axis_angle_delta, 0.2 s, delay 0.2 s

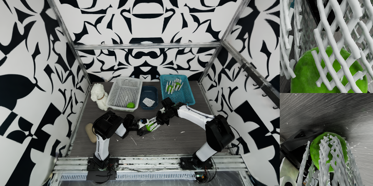R 248 -52 94, -7 58 -81, -39 -77 -51, 9. L 242 -3 25, 12 -93 -35, -99 -13 1, 65. Camera -127 63 907, 63 0 -78, -1 -100 0

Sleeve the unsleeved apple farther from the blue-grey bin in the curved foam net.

right position: -0.4 0.3 -1.8; rotation: -0.04 -0.53 0.85 18.2; gripper: 1.0
left position: 0.0 0.0 0.0; rotation: 0.06 -0.63 -0.78 0.1; gripper: 6.0
